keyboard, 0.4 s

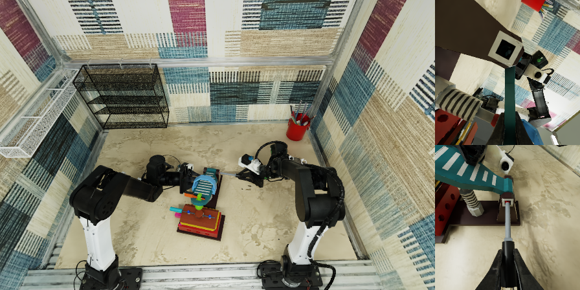R 88 790 479, -83 53 17, 20 -1 98, 16. L -72 756 443, 99 10 3, 8 -88 46, 10. Camera 881, -1 77 63, 100 2 0

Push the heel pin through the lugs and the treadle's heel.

R> x16 L> r2 x10
